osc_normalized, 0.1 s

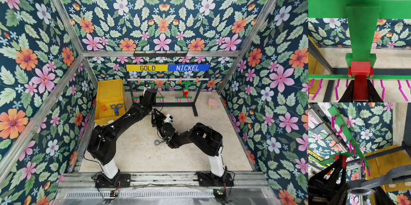R 381 59 177, 92 39 9, -6 37 -93, 40. L 468 100 248, 90 0 -44, 0 -100 1, 16. Camera -117 68 886, 63 -1 -77, -1 -100 0

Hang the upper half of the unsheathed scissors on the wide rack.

[0.025, 0.002, 0.000, 0.001, 0.004, -0.002, 0.36, 0.000, 0.000, 0.000, 0.000, 0.000, 0.000, 0.93]
